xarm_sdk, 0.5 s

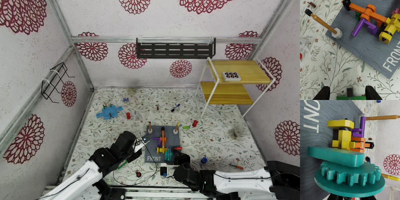R 184 -47 85, 82 31 -48, 48 8 87, 32. L 210 154 139, 56 -34 -75, -78 -52 -35, 44. Camera -74 76 833, 65 2 -76, 2 -100 -1
right.set_servo_cartesian([184.2, -47.2, 84.8, 119.1, -4.8, 108.2])
right.set_gripper_position(292)
left.set_servo_cartesian([209.8, 153.7, 138.7, -155.2, -33.8, -70.7])
left.set_gripper_position(401)

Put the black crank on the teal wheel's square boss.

right.set_servo_cartesian([185.4, -50.6, 81.8, 119.5, -4.0, 110.6])
right.set_gripper_position(0)
left.set_servo_cartesian([209.9, 153.7, 138.7, -155.3, -33.8, -70.7])
left.set_gripper_position(394)
